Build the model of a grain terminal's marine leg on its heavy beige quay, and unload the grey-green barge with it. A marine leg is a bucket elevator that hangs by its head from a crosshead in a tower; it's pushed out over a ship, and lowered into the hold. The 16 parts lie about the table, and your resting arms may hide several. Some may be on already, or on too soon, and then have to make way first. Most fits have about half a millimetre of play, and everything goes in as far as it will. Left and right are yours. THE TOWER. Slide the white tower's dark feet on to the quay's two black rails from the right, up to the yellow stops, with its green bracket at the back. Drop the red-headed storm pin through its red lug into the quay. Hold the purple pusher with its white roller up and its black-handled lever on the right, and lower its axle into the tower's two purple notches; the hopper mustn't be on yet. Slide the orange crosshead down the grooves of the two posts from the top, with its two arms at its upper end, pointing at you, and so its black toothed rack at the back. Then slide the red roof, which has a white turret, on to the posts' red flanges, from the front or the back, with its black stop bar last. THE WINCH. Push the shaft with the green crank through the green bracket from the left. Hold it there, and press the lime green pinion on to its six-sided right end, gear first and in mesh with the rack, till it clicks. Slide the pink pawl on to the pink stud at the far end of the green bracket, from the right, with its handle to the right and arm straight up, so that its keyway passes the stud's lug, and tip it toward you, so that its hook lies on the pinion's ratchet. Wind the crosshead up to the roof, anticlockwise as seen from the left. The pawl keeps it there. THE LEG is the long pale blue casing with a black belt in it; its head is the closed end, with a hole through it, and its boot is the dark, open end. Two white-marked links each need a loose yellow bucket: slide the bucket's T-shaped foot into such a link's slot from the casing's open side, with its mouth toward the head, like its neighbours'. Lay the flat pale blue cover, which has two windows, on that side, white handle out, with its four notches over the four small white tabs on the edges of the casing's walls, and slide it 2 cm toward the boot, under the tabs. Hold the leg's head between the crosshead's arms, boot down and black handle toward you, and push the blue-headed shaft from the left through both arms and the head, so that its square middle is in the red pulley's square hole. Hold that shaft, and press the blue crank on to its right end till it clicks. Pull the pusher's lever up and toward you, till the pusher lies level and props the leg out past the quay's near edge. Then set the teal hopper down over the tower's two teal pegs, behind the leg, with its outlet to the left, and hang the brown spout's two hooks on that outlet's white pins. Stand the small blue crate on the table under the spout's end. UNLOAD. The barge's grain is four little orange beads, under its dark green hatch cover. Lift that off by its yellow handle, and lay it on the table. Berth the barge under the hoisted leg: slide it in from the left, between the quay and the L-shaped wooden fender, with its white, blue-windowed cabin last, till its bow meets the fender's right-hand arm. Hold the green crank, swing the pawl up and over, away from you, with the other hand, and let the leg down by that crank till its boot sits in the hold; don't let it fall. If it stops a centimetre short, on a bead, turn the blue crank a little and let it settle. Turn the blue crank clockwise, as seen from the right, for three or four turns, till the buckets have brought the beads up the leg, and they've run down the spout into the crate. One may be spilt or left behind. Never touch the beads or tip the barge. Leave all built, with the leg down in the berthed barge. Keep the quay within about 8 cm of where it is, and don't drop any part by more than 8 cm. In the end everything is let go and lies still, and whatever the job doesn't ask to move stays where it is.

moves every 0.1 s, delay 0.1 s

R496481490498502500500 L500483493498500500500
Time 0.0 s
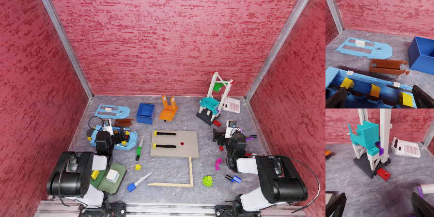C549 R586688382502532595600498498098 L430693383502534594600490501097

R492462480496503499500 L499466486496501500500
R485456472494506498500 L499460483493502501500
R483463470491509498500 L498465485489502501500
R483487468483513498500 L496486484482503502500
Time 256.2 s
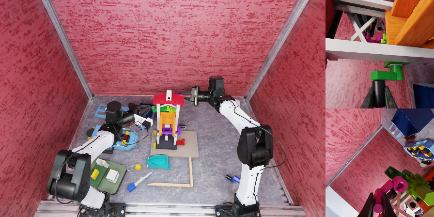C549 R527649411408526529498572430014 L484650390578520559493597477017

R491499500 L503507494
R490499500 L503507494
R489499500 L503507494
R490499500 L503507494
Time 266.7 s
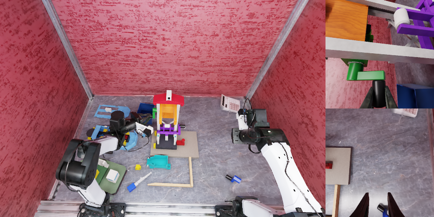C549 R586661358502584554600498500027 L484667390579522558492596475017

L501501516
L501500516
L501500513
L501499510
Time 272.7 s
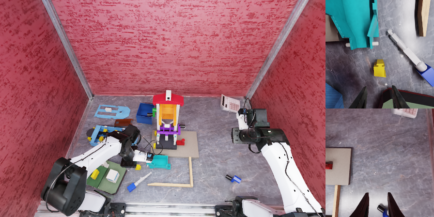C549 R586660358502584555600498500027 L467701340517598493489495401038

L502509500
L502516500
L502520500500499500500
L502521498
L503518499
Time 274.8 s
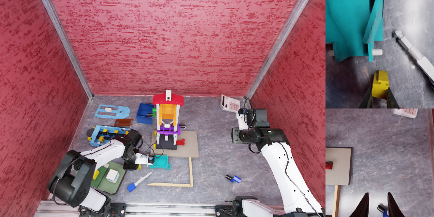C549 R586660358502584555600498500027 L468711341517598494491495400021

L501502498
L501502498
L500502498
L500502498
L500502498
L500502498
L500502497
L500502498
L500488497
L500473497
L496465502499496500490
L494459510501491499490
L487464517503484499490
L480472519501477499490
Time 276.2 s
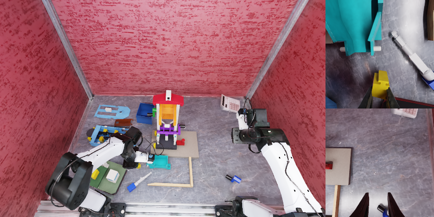C549 R586660358502584555600498500027 L467705341517598492493493400021

L475477521501473500490
L475478524502471500490
L476478526502471500490
L476478527503470500490
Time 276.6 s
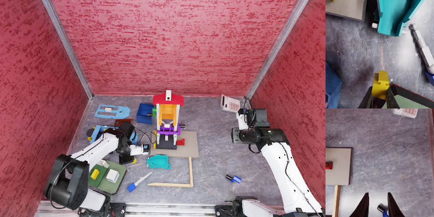C549 R586660358502584555600498500027 L460701347518598496518492402021

L475479527502470500490
L474481527502470500490
L473482527501470500490
L473482527502470500490
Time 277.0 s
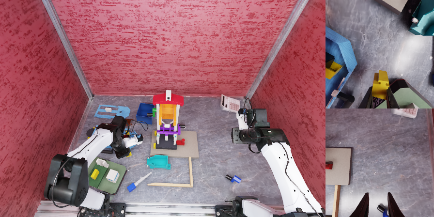C549 R586660358502584555600498500027 L453698353519598501541493409021

L473482527502470500490
L472483527502469501490
L470484527502469501490
L469485528502469501490
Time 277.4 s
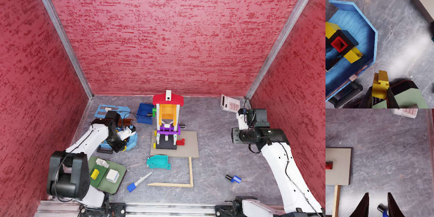C549 R586660358502584555600498500027 L445695360518598506568492427021

L468486528503469500490
L467487528503469500490
L468487528503470501490
L470486527503472501490
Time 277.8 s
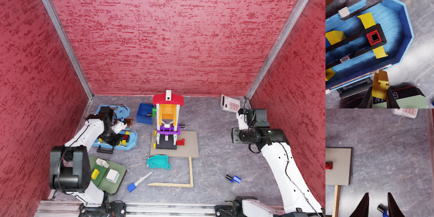C549 R586660358502584555600498500027 L436695366516598510586491449021

L477487521504479501490
L480487517504483501490
L482487515504485501490
L482487516504486501490
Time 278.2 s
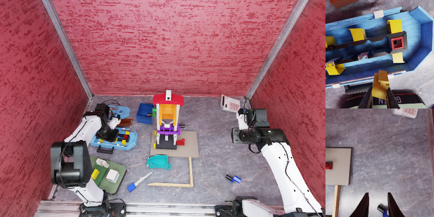C549 R586660358502584555600498500027 L431694370514598512594491466021

L481487516504486502490
L484491514503489502490
L487494512503492502490
L489497510504494502490
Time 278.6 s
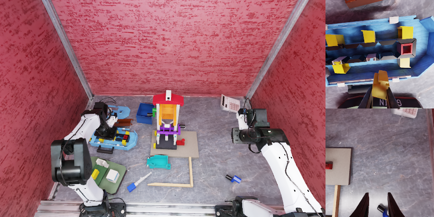C549 R586660358502584555600498500027 L428695371512598513596491475021

L489497510504495502490
L489499509504495502490
L489500507503495502490
L490500505503496502490
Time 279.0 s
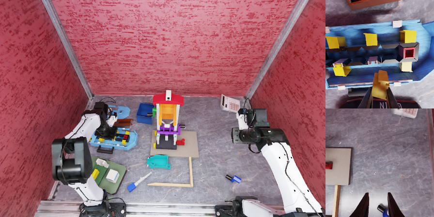C549 R586660358502584555600498500027 L428696373512598514597492477021

L490497505503496502490
L490496505503496502490
L490494505503496502490
L490494504502497501490
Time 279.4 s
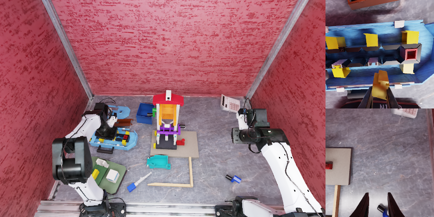C549 R586660358502584555600498500027 L428697373512598515597492477021

L492495504502497501490
L495495503
L498495504
L500495503
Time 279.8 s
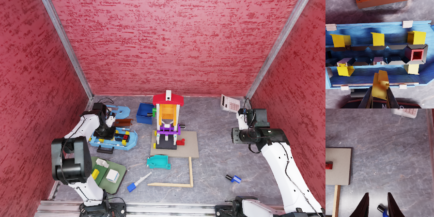C549 R586660358502584555600498500027 L425697373510598515598493480021

L500495503
L500495503
L500495503
L500496503
L500497501
hold
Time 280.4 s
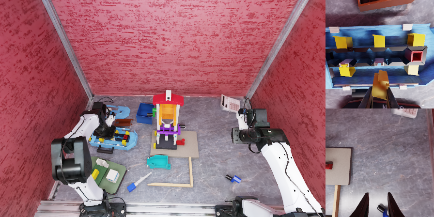C549 R586660358502584555600498500027 L425696374510598516598493481021

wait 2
L500500500501495500490
L499502500501489499490
L498504500501485499490
L498506499501482499490
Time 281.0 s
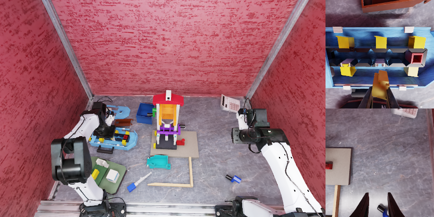C549 R586660358502584555600498500027 L425695374510598518599493486021

L499507497500487499490
L500507495499491499490
L501510495499496500490
L501513495
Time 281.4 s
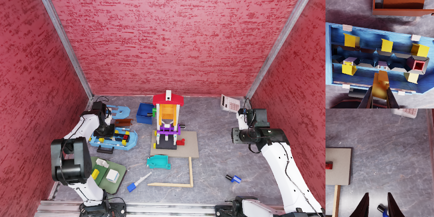C549 R586660358502584555600498500027 L424695375508597521600492497021

L502514495
L502514495
L502515496
L503516495
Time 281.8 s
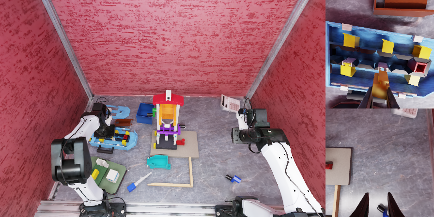C549 R586660358502584555600498500027 L424697375508597522600492499021

L503514495
L502512494
L502511494497500500490
L502511494497500500490
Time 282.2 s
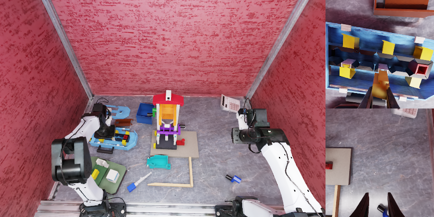C549 R586660358502584555600498500027 L424698375508597523600492499021

L503511493497500500490
L502510494497500500490
L501507496
L500504499
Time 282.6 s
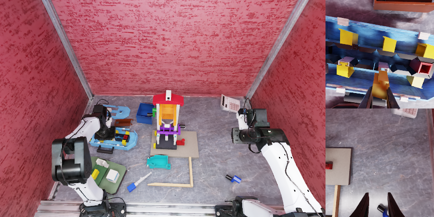C549 R586660358502584555600498500027 L424700374508597521600492500021

L500504499
L501504499
L501503499
L501502499
hold
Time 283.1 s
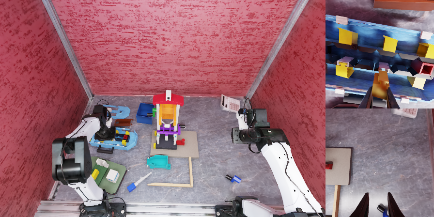C549 R586660358502584555600498500027 L424701374508598521600492500021

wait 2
L501495499
L502489499499501500490
L501489499
L501489501
L500493503
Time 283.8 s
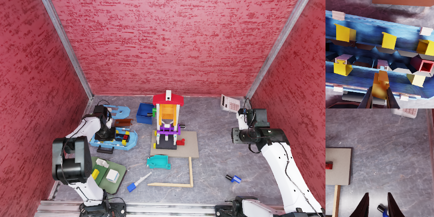C549 R586660358502584555600498500027 L425701373508598519600492500021

L500496504
L500499504
L500502504
L500502504
L500502502
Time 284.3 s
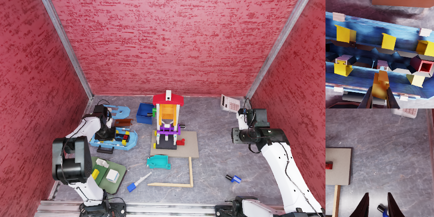C549 R586660358502584555600498500027 L425700373508598519600492500021

hold
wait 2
L500501501
L500503501
L500504501
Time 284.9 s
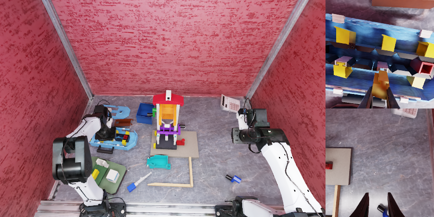C549 R586660358502584555600498500027 L425701373508598520600492500021

L500505500
L500505501
L500506501
L500507502
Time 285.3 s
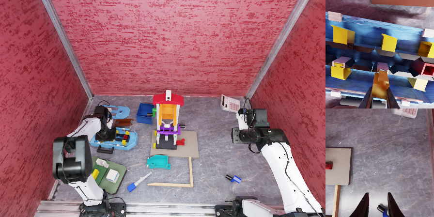C549 R586660358502584555600498500027 L425702373508598519600492500021

L500509501
L500507502
L500507502
L500507502
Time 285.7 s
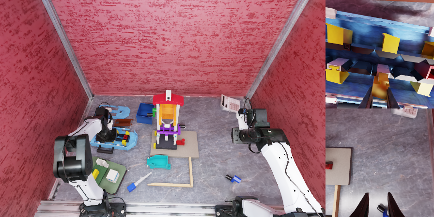C549 R586660358502584555600498500027 L425705373508598519600492500021

L500507502
L500507502
L500507503
L500507502
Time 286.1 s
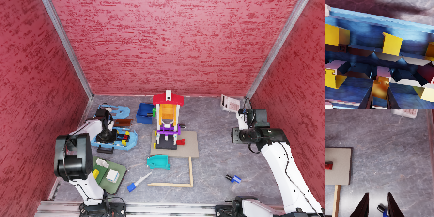C549 R586660358502584555600498500027 L425708373508598519600492500021

L500504502
L500502502
hold
hold
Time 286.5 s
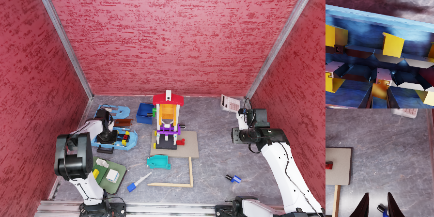C549 R586660358502584555600498500027 L425709373508598519600492500021

hold
hold
hold
hold
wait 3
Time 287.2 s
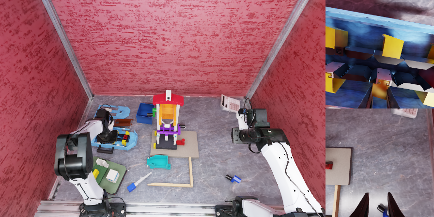C549 R586660358502584555600498500027 L425709374508598520600492500021

hold
L500500500500500500514
L500500500500500500514
L500500500500500500512
hold
L500499498
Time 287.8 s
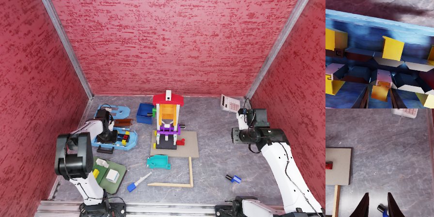C549 R586660358502584555600498500027 L425709374508598520600492500033

L500499498
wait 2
L500484497
L500470494
L495463507504501500500
L489457524509502500500
L485464538513503501500
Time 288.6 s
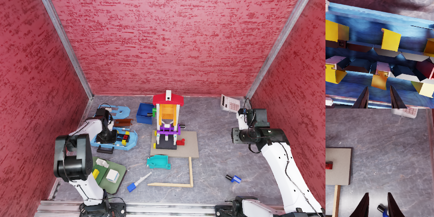C549 R586660358502584555600498500027 L425705373508598519600492499033

L481474543513503501500
L481484544513503500500
L486491536510503499500
L487491538511504499500
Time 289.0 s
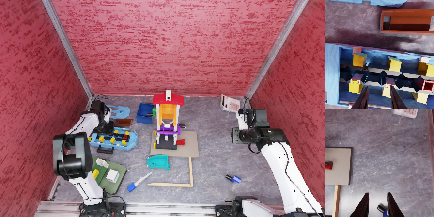C549 R586660358502584555600498500027 L420698384507595529600494497033

L486487544513504499500
L483484553515504500500
L485485543513503500500
L486488543514504500500
